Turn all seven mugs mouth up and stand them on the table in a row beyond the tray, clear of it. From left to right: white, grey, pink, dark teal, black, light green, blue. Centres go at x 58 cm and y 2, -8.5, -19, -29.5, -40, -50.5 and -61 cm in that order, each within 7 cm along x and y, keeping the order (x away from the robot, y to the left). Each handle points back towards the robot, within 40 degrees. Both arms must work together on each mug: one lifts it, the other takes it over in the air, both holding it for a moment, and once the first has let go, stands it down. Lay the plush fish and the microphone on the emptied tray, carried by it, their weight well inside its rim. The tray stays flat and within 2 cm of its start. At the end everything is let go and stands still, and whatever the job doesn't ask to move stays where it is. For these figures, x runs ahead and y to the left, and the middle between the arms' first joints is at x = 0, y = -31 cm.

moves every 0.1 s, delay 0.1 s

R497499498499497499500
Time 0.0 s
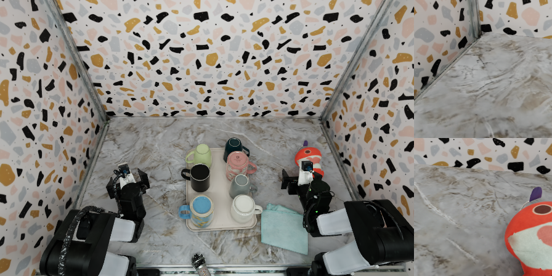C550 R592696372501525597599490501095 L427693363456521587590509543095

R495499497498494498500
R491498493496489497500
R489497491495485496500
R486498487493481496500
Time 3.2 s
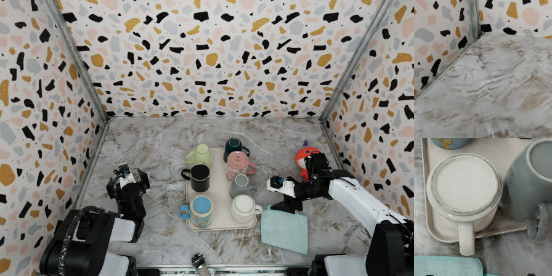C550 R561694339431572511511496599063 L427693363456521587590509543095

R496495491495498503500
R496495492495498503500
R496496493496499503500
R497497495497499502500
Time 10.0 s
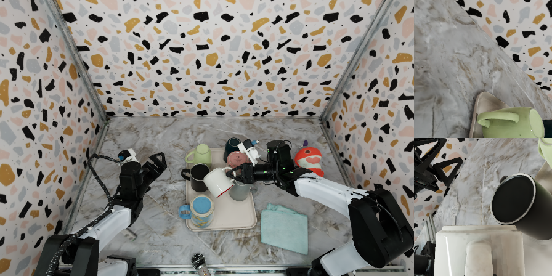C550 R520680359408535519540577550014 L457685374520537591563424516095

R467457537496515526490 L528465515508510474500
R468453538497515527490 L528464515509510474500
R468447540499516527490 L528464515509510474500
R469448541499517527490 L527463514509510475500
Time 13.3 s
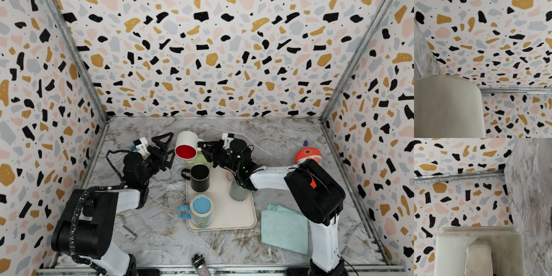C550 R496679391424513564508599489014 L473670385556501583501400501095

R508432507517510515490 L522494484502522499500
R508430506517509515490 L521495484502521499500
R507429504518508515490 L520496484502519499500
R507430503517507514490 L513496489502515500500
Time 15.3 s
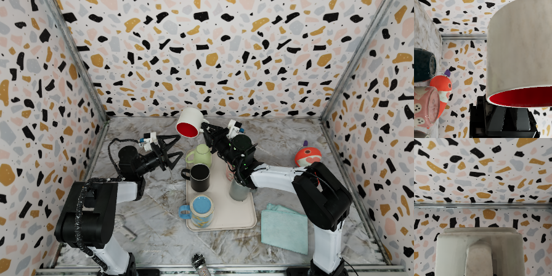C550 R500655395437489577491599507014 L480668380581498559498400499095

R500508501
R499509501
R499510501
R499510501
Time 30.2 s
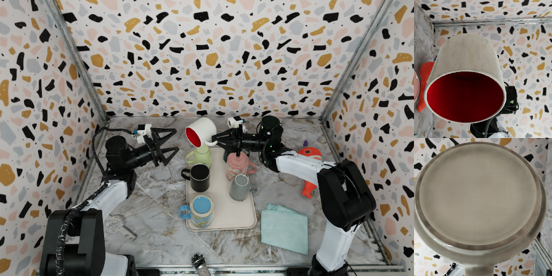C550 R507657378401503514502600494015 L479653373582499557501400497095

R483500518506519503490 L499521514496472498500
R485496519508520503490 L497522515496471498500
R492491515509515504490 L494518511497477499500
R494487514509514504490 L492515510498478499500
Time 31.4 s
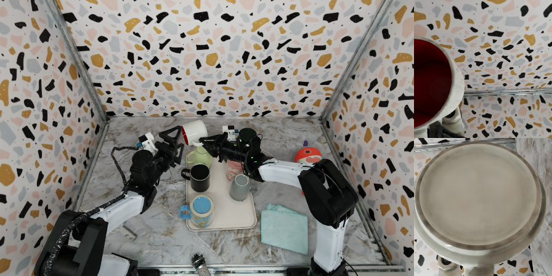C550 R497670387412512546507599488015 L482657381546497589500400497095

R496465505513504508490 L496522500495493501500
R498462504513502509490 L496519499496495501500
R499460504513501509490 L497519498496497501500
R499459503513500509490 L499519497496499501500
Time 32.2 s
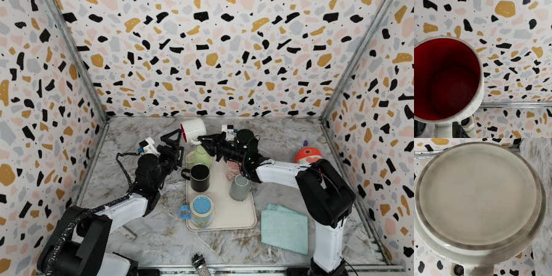C550 R496668388413508549505600493015 L481661381541500591500400500095

R500480499507500504490
R500486499504500503490
R500491499503500502490
R500494499
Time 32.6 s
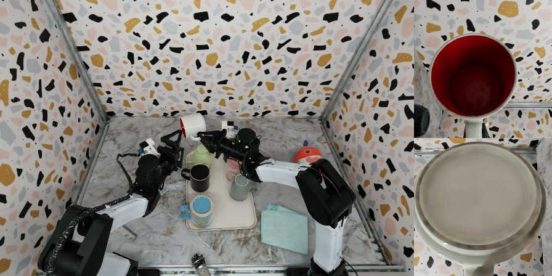C550 R496663389413501549501600499015 L481662381540501591500400500095

R500496499
R500498499
hold
hold
R500498499
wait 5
L504501510
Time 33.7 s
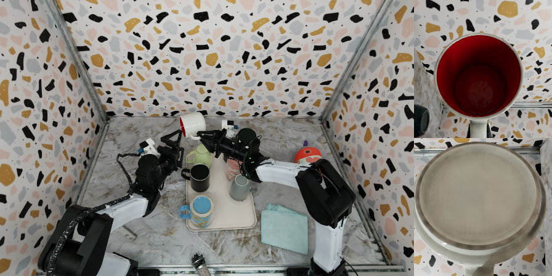C550 R496662388413500549500600500015 L481662381540500591500400500095

L508503520500499500500
L511501528
R500502500 L513490532503499499500
R500503500 L513480530505499498500
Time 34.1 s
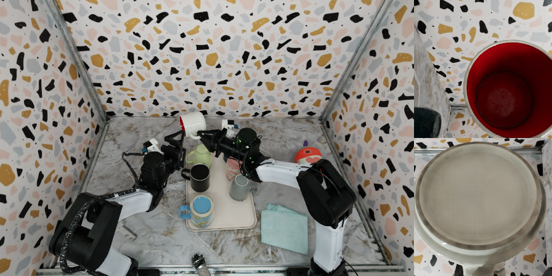C550 R496661389414500551500600500015 L483668387540506591502400505095

R500502499 L512479527506499498500
R496502494499496499490 L510483523505499498500
R494503491499494499490 L507487516503499499500
R491502488499493499490 L506488515
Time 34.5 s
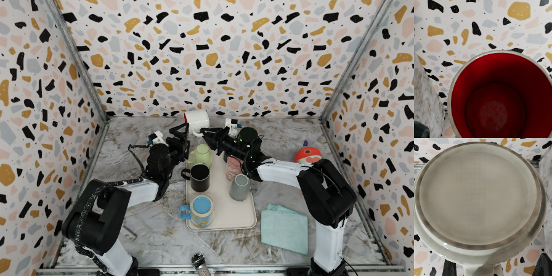C550 R498662391416501554501600499015 L486665394540502592501400501095

R492499490501494500490 L506491513
R498498498 L507494513
R507498508501503501490 L506496512
R509498511501506501490 L506496512
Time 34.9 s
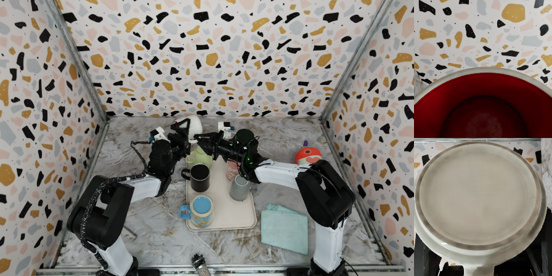C550 R493662384410501544501600499015 L488664397540500592500400500095

R510498512500506501490 L506496512
R509498511500506501490 L506495511
R507498508500504501490 L505496508
R503498505 L504496506
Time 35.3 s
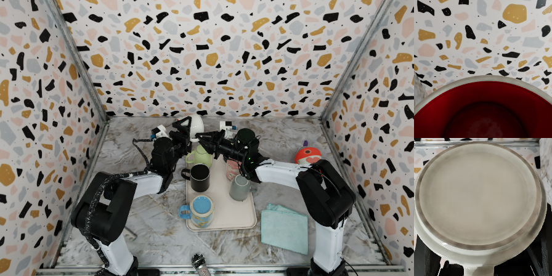C550 R495662387412501547501600499015 L488664400539500592500400500095

R500498501 L503496505
R499498499 L503496504
R499499499 L503496504
R499499499 L502496504
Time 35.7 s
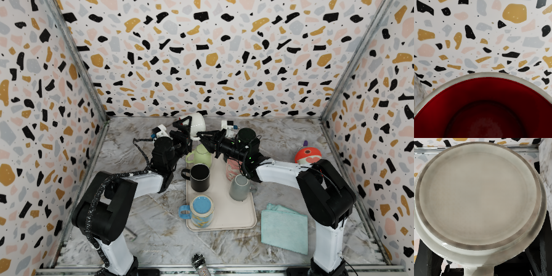C550 R495662388413501549501600499015 L489664400539500592500400500095

R499499499 L502497503
L501499502
hold
hold
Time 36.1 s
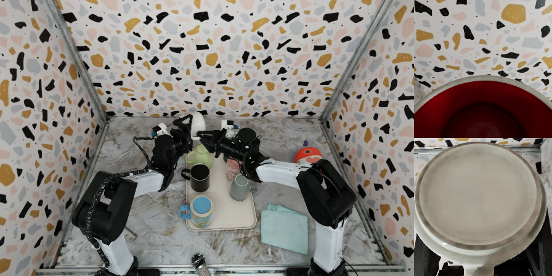C550 R495662388413500549500600499015 L489663401539501592500400501095

L500499500500500500460
L500499500501500500460
L500502499500500500460
L500502499500500500460
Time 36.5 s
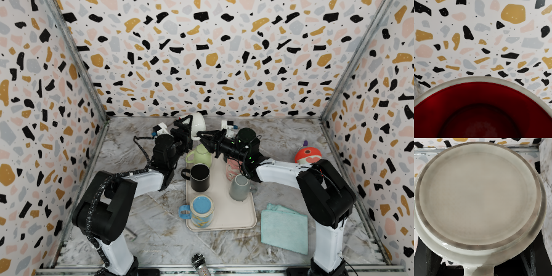C550 R495662388413501549500600498015 L489663401539500592500400500085

L500502499500500500460
hold
hold
hold
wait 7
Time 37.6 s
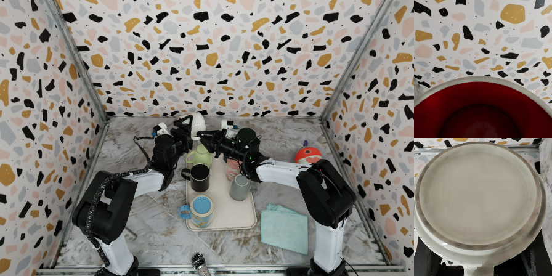C550 R495662388413501549500600499015 L489663401539500592500400500085

R499499500501500500535
R499500500500500500535
R500501500500501500526
R501509500497501498500 L501495500
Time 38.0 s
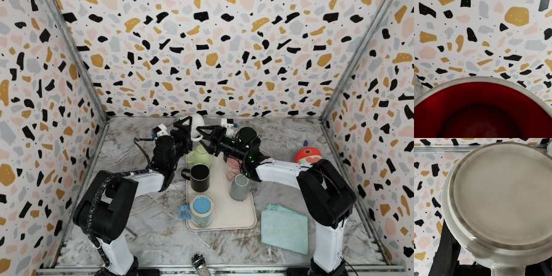C550 R495659388412498548499600502049 L489664401538501592500400501085

R501509500497501498500 L501495500
R501509500497501498500 L501495500
R509509496497501498500 L498495502
R517509492497501498500 L494494504
R526510485497500497500 L488496507501501503490
R532510483498500498500 L482497509501501506490
R535511486500498496500 L473499514500499510490
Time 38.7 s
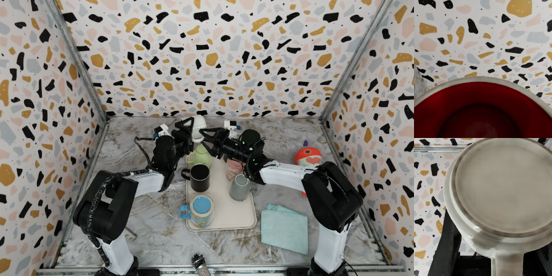C550 R500660384413500549500600500049 L490665400544502590501400502085

R535511489503497494500 L466500517500498514490
R531525492504493488500 L469493517502501516490
R526544493502491482500 L476485516505505517490
R522556495502488478500 L478480517506507519490
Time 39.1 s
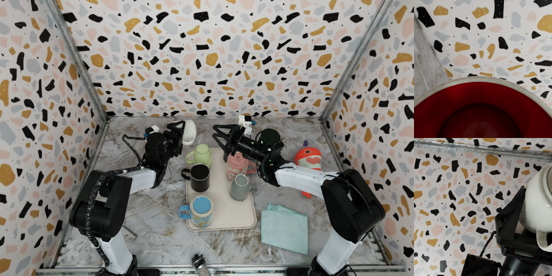C550 R512650382412491546500598518049 L478674404539519590518402513085

R521560495502487475500 L477481517506507521490
R520560495503486474500 L475485517505507523490
R520558496503485474500 L473490517503507525490
R519553497504484474507 L472494518502508526490
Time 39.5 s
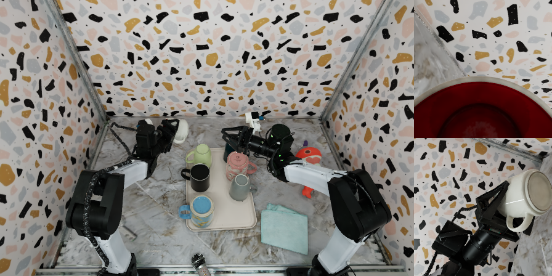C550 R518655383408500539514594531049 L471676407539528588536408513085

R519550498505484475507 L471496518502508527490
R518553498504484476508 L470497518502508527490
R518559497503484476500 L469498517501508528490
R517564497501485476506 L469497518501508528490
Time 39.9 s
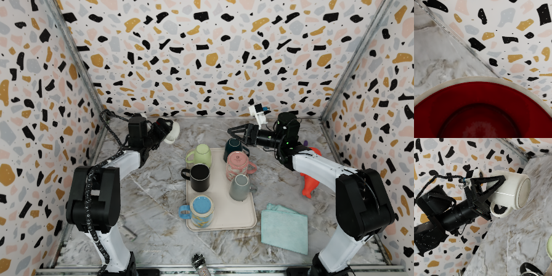C550 R525655385405512530528577557059 L460682412535545582563423515085

R517569497499485477500 L468497518501508528490
R517572496497485477505 L467498518501508528490
R518571494497485478500 L465500519501507528490
R520569492497485479506 L464502519501506528490
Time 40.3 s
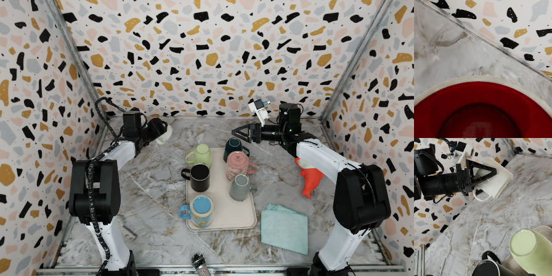C550 R530660390407526525535557574065 L451687415529557577581443512085

R521567490497484480500 L463502520501505528490
R522565489497483481505 L464502520501505528490
R523565488496483481500 L464501521501505528490
R525564486495483482500 L465501522501504526490
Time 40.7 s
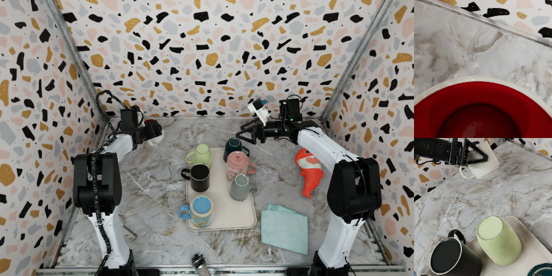C550 R535665394410538520534534588072 L442695419518567572594466508085

R527564485494483481500 L465502523501504525490
R528563484494483481500 L467503523502503523490
R529562482493482482500 L468504524502502521490
R529562479492482482500 L472505524503501518490
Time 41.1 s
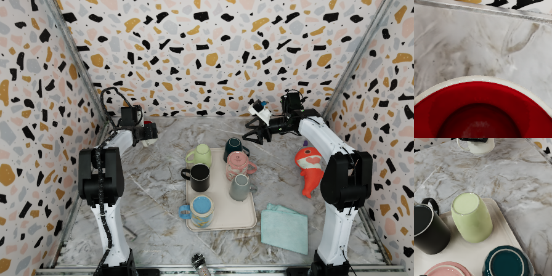C550 R542671398415550517525510596072 L435702424508573568599487503085

R529561478491483482500 L475505526504501516490
R526559476488485484500 L480503526505500511490
R522555474486487487500 L484499527506499507490
R518552473484489489500 L486493526508498504490
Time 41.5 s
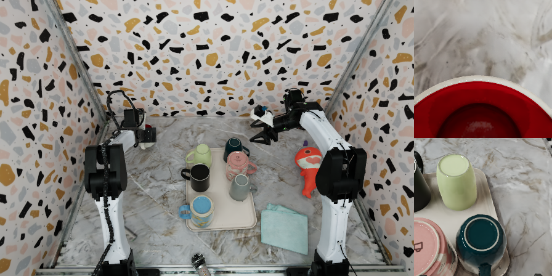C550 R549676401422561514511491599072 L432712427502576565600498500085

R514548472481492492500 L487487523508498503490
R511545473480494494500 L489491518507498502490
R510544474479495495500 L489494514506497502490
R510544474478496496500 L489497512506497502490
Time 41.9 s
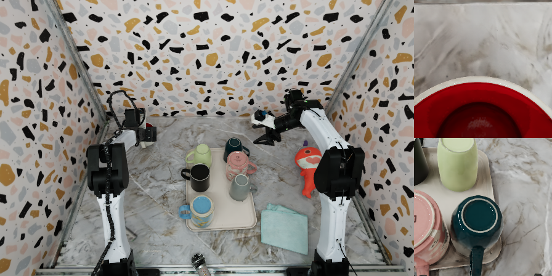C550 R551679401426566513503484599072 L431712431502574567600499499085

R510544474477497496500 L489499510505497501490
R510544473477498496500 L490502508504497501490
R509543473477498496500 L490505506503497501490
R508541473477498497500 L490506504502497501490
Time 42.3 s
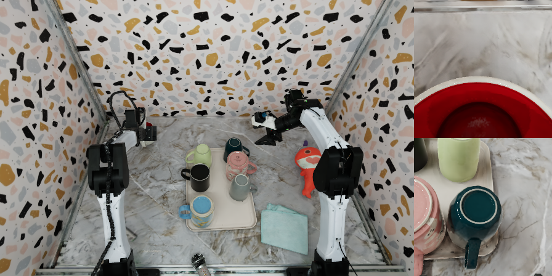C550 R553680402428568513498480598072 L431712433501572569600499499085

R507540473476499498500 L490506503501497501490
R506540472475500499500 L490506502
R506540471474501499500 L491506501
R505539471473501500500 L491506501
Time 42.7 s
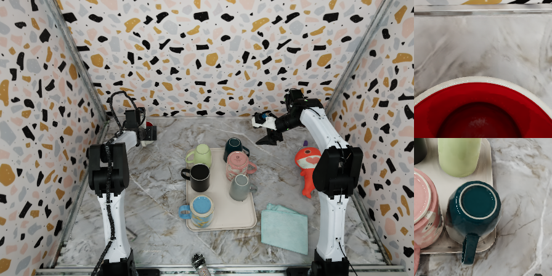C550 R554681402429569512496480598072 L431713433501571570600499499085

R504536472475501500500 L490506501
R503527474478501500500 L491506501
R501513477484501500500 L492506499
R499504480488500501500 L493506498
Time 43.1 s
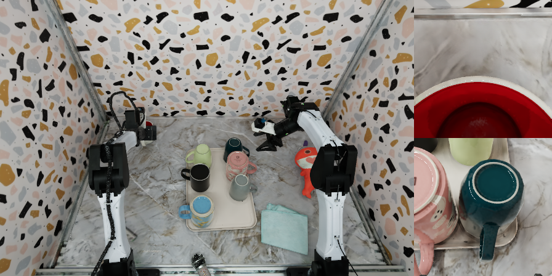C550 R555690399430571503497493600072 L430712434501570571600499500085

R499501484491500501500 L495506497
R499499488493500501500 L496506497
R499499492496500501500 L496506497
R498499496 L496506497
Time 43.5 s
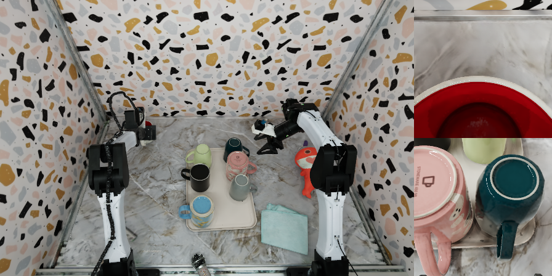C550 R555690395430571498497500600072 L430712434500570572600499500085

R498499499 L496505497
R499497501 L496505497
R499497501 L497505497
R499497501 L497505497
